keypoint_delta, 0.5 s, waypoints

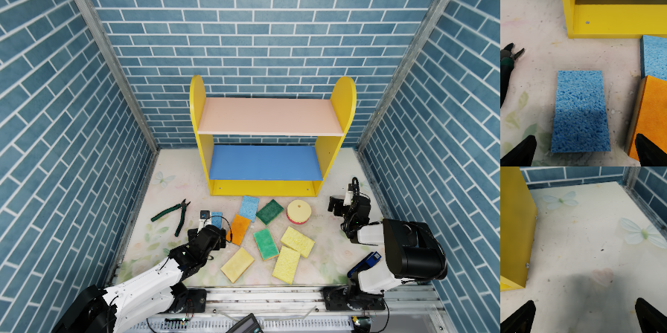R 410 831 492, 13 50 86, 99 -1 -15, 94. L -154 825 348, 2 65 76, 100 -2 -1, 94. Camera 894, 0 77 63, 100 0 0

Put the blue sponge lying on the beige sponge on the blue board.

R500500500 L503517517506476513506487514
